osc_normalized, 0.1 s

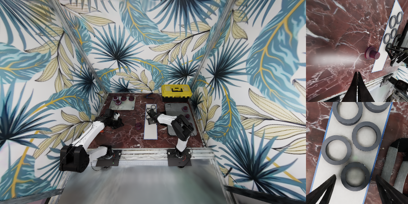R 310 -84 23, 38 9 -92, 25 -97 1, 87. L 229 212 104, 24 -43 -87, 22 -85 48, 0. Camera -110 -56 888, 62 -2 -79, -2 -100 2

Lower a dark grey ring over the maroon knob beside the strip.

[-0.001, -0.002, -0.001, 0.000, 0.000, 0.000, -0.88, -0.002, 0.001, -0.001, 0.000, 0.000, 0.000, 1.00]
